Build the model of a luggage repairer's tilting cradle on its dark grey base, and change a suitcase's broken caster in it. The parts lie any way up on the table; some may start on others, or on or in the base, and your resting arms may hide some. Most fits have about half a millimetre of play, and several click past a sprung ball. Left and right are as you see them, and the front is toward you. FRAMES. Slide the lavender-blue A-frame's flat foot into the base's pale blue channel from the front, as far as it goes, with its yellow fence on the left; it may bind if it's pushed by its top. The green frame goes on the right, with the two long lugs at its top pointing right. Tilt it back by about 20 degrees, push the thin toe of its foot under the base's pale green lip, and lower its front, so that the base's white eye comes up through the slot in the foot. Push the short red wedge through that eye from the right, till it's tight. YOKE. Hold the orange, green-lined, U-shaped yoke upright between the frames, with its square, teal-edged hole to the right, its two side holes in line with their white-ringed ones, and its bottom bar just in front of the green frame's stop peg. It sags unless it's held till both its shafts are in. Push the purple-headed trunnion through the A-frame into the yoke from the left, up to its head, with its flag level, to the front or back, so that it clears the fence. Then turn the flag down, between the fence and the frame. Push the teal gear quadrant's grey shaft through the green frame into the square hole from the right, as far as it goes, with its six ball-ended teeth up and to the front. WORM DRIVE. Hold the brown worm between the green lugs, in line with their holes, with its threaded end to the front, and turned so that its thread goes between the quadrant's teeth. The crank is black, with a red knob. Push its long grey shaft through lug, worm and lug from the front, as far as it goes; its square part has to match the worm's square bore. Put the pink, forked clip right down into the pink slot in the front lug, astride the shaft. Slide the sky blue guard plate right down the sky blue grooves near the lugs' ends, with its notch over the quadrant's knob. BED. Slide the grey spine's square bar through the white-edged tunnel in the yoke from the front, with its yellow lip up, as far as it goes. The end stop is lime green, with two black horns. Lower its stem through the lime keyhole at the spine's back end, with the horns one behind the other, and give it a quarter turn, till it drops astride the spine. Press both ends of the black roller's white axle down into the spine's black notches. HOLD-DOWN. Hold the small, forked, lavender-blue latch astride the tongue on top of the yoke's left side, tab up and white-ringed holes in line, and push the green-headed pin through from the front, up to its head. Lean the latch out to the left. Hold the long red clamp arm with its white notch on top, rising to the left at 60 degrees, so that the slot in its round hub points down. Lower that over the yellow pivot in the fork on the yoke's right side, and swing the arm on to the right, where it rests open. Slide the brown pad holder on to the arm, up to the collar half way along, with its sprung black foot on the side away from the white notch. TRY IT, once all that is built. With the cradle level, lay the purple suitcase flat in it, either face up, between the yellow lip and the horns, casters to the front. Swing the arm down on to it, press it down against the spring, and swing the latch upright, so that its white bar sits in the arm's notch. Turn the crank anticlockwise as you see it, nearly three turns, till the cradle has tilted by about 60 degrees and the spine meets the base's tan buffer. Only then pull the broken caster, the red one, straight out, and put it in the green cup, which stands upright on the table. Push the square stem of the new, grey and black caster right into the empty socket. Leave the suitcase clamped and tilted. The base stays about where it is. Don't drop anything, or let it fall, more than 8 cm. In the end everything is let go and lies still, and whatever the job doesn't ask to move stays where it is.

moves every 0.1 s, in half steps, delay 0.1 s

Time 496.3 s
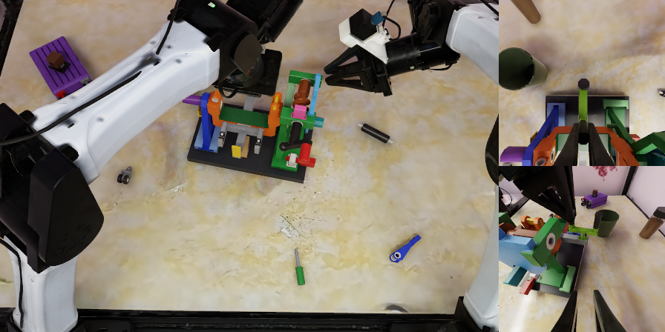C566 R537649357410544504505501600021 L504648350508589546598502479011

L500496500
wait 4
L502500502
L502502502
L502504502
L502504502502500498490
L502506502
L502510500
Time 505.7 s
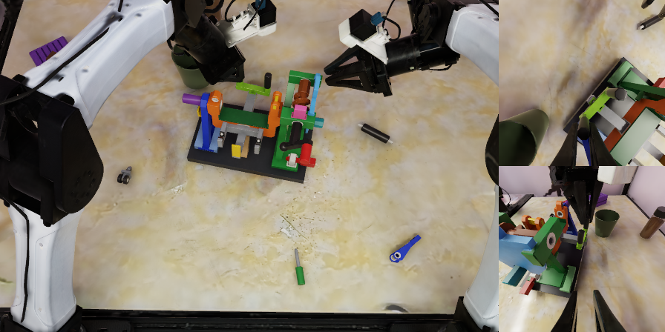C566 R537649357410544504505501600021 L498654357541590517544497410014

L505500489493518495500
L505500491493512495500
L505500491493508495500
L505500491496504497500
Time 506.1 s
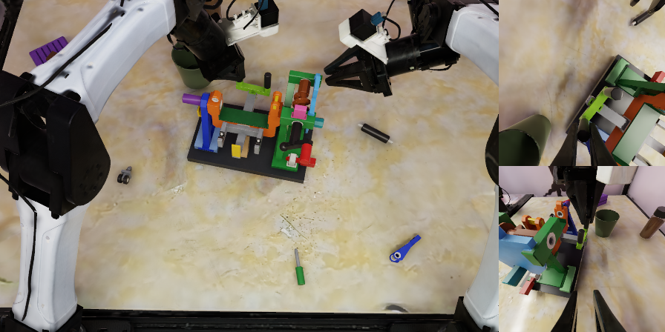C566 R537649357410544504505501600021 L498654358542590513537496407014

L503498492496502497500
L503498492496502497500
L503500492496502497500
L503498492496502497500
L503500492
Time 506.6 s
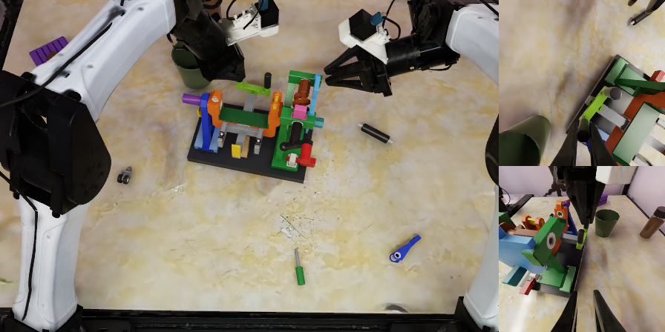C566 R537649357410544504505501600021 L499654358543590512536495407014

L503500492
L503500494
L501500496
hold
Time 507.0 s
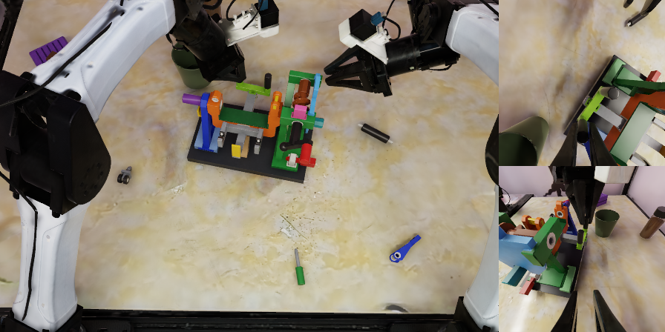C566 R537649357410544504505501600021 L499654357544589511535494407014

hold
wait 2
L500500500500500500507
L500500500500500500507
hold
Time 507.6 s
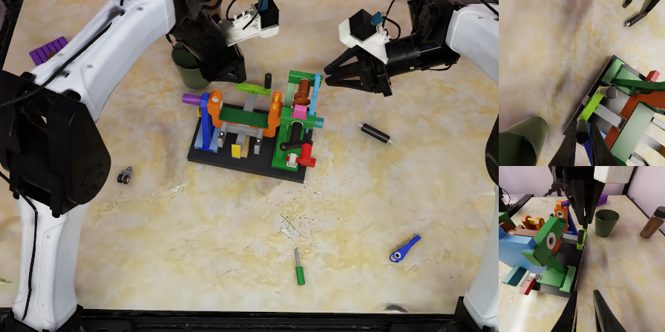C566 R537649357410544504505501600021 L499654357544589510535493407019

hold
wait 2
L491488491498500502500
L480474484494502503500
L472450485498500502500
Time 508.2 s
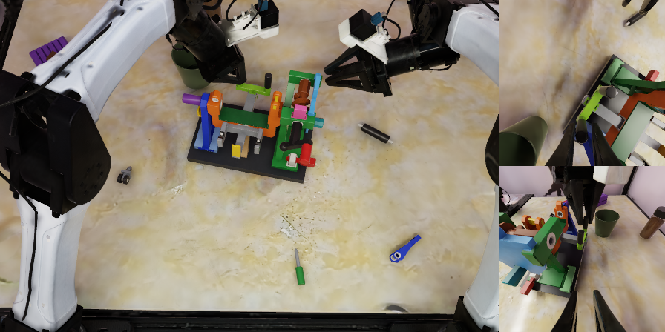C566 R537649357410544504505501600021 L498654356543590509535492407021

L467428494504500498500
L475442497
L485454494
L495464493
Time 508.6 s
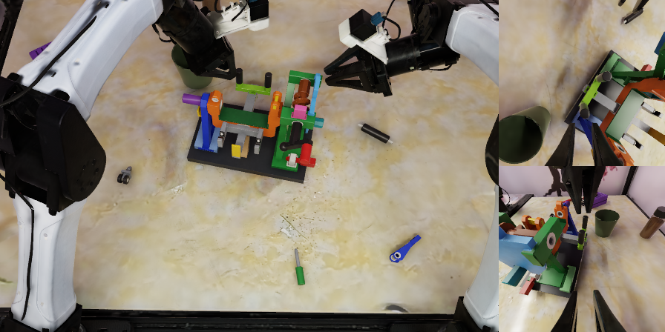C566 R537649357410544504505501600021 L494650356543590508536491407021

L501464494506502497500
L501464496508500497500
L502464498508500497500
L502468500508500497500
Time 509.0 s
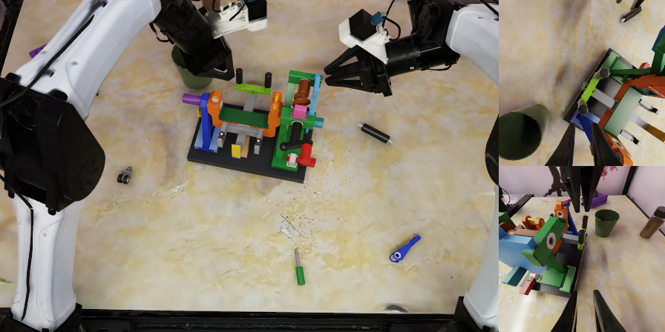C566 R537649357410544504505501600021 L494649355543590507536491407021

L502476500506500497500
L502486500
L502496500
hold
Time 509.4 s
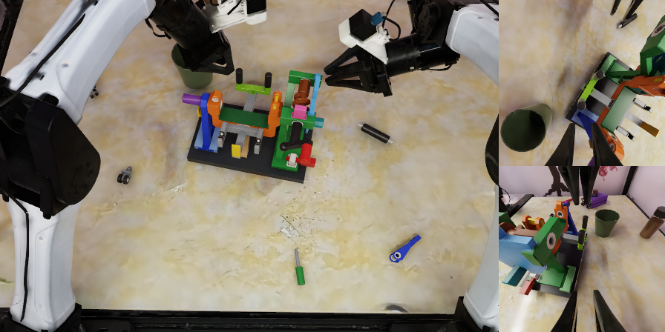C566 R537649357410544504505501600021 L494645355544589510536493407021

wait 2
R507498491490504487500 L491488495499502494500
R514494482479508475500 L483476490498502488500
R525486475470514455505 L459452481499502480500
R533472472468518442505 L438438474501500474500
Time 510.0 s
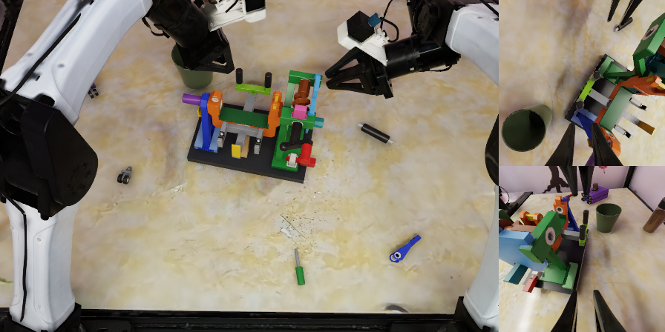C566 R538651356413550502507507600021 L493643354547588510535492407021

R545472470469524429505 L419422464504500467500
R558484466469530419500 L416414456505500463500
R574498460469536415500 L418416446513500458500
R584502461470538411500 L423420437516502456500
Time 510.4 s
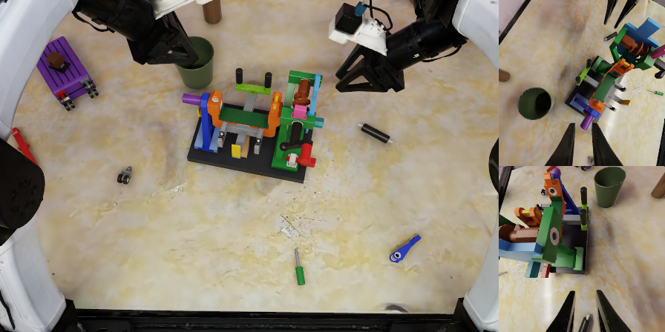C566 R542648352433575501520516597027 L480629349560579514537489408021

R593496470481542412500 L427436421522502453500
R598486479491542412500 L429444416530502450500
R591510488500540421506 L429470406532498450500
R583536501505536431506 L431484406536496449500
